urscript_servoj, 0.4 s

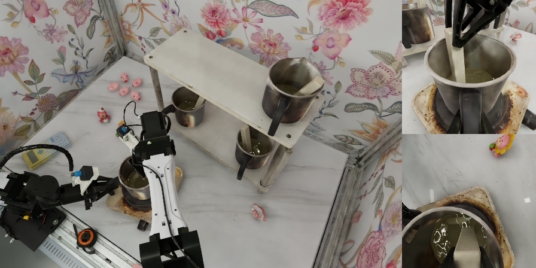R joints 44 104 91 -51 -22 -31, 272 43 170, 2 55 -84, 99 -14 -6, 23. L joints -68 44 6 18 -28 -10, 179 88 126, 76 -58 -30, -61 -79 -1, 18. Camera 51 -301 880, 47 28 -84, 51 -86 0
servoj([0.7707, 1.8197, 1.5966, -0.8965, -0.3838, -0.5491]) # right
rq_move(192) # right
servoj([-1.1796, 0.7651, 0.1101, 0.3080, -0.4864, -0.1667]) # left
rq_move(206) # left

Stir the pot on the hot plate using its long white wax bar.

servoj([0.7637, 1.6271, 1.3832, -0.8083, -0.2402, -0.2925]) # right
rq_move(255) # right
rq_move(255) # left
